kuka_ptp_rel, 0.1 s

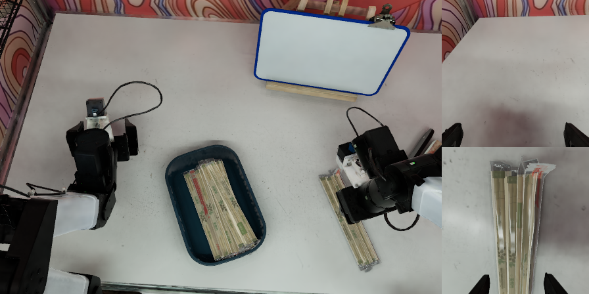R joints 22 83 48 -50 0 0, 229 -214 55, 9 4 -100, 37 -93 0, 51. L joints -4 89 19 44 -16 0, 370 331 74, 87 24 -42, 21 -97 -11, 91. Camera -14 58 838, 42 2 -91, 7 -100 1

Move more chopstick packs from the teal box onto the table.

R: PTP_REL {A1 2.92, A2 0.83, A3 2.31, A4 -1.45, A5 0.44, A6 2.75}
R: GRIP(56.1)
